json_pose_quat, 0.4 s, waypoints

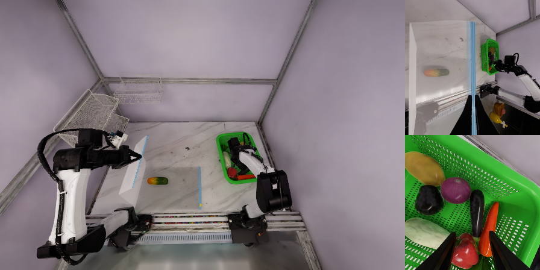R 288 -319 104, 19 -40 -90, -81 -58 9, 56. L 205 219 351, 41 -60 -68, 2 -75 67, 3. Camera -122 -47 911, 63 -3 -78, -2 -100 2
{"right": {"position": [0.288, -0.319, 0.104], "rotation": [0.141, 0.869, -0.438, 0.180], "gripper": 0.056}, "left": {"position": [0.205, 0.219, 0.351], "rotation": [0.346, 0.914, 0.084, 0.195], "gripper": 0.003}}

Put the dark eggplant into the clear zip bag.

{"right": {"position": [0.284, -0.325, 0.098], "rotation": [0.163, 0.871, -0.431, 0.170], "gripper": 0.054}, "left": {"position": [0.204, 0.218, 0.351], "rotation": [0.345, 0.914, 0.078, 0.200], "gripper": 0.000}}
